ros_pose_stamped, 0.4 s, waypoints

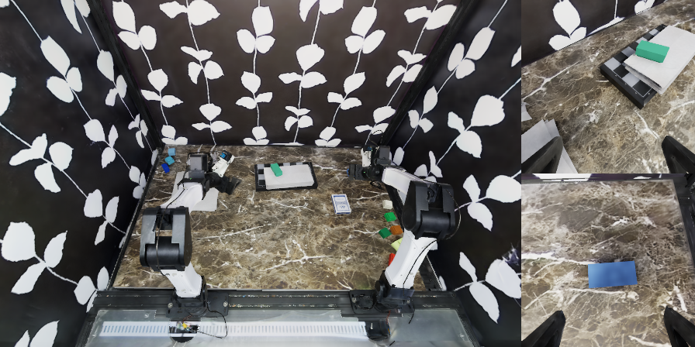R 505 -360 73, 62 -6 -78, -7 -100 2, 92. L 438 217 140, 62 -52 -59, -64 -77 1, 92. Camera -134 115 885, 62 -2 -79, -2 -100 2
right_pose: {position: {x: 0.5054, y: -0.3598, z: 0.0731}, orientation: {x: 0.943, y: -0.030, z: 0.329, w: 0.021}}
right_gripper: {position: 0.0917}
left_pose: {position: {x: 0.4383, y: 0.2166, z: 0.1400}, orientation: {x: 0.838, y: -0.302, z: 0.426, w: 0.158}}
left_gripper: {position: 0.0922}

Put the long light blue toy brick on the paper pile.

right_pose: {position: {x: 0.5433, y: -0.3641, z: 0.0305}, orientation: {x: 0.924, y: 0.005, z: 0.382, w: -0.001}}
right_gripper: {position: 0.0926}
left_pose: {position: {x: 0.4382, y: 0.2166, z: 0.1399}, orientation: {x: 0.838, y: -0.302, z: 0.426, w: 0.158}}
left_gripper: {position: 0.0926}
